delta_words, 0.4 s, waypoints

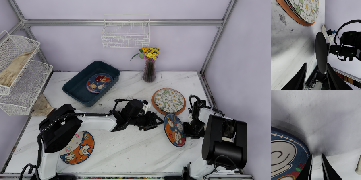R 286 811 355, -2 100 0, 99 2 -17, 20. L 113 720 384, 86 49 10, 50 -86 -7, 47. Camera 824, 0 76 64, 100 0 0

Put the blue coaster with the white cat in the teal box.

R left 6 down 4 near 1 tipleft 2 open 1 L right 23 down 8 near 4 tipnear 5 ccw 1 tipright 18 open 24
